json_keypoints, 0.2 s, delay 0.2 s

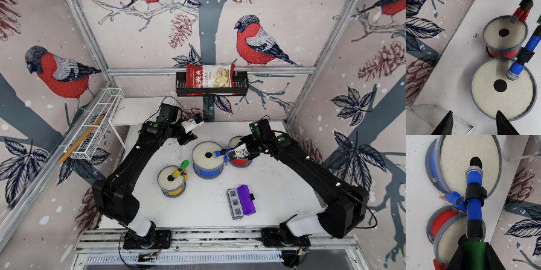R 334 -115 241, 48 40 -78, 71 35 61, 24. L 383 101 299, 48 -57 -67, -87 -42 -26, 46. Camera -124 59 879, 65 -1 -76, -1 -100 0
{"right": {"points": [276.3, -162.7, 335.2, 318.7, -122.9, 227.9, 349.7, -107.8, 254.7]}, "left": {"points": [325.9, 169.5, 378.8, 354.8, 87.1, 290.1, 411.9, 114.8, 307.4]}}

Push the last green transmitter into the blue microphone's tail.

{"right": {"points": [276.3, -162.8, 335.3, 327.1, -118.9, 235.4, 341.3, -111.9, 247.6]}, "left": {"points": [337.5, 137.9, 348.9, 341.8, 56.3, 255.1, 404.9, 67.5, 271.5]}}
